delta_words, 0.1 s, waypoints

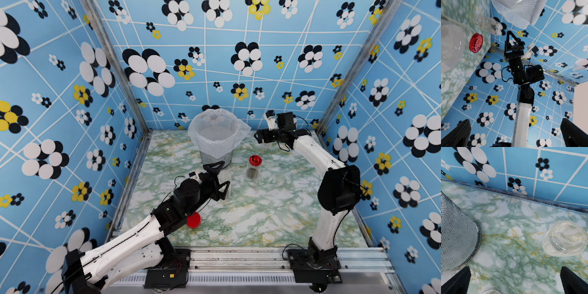R 222 678 643, -33 66 68, 93 12 34, 92. L 12 583 352, 65 14 75, -21 -91 36, 92. Camera 881, 0 77 64, 100 0 0

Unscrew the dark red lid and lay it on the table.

R left 10 near 50 tipnear 14 cw 4 tipright 4 open 1 L right 12 up 46 away 8 tipaway 10 ccw 2 tipright 12 open 1
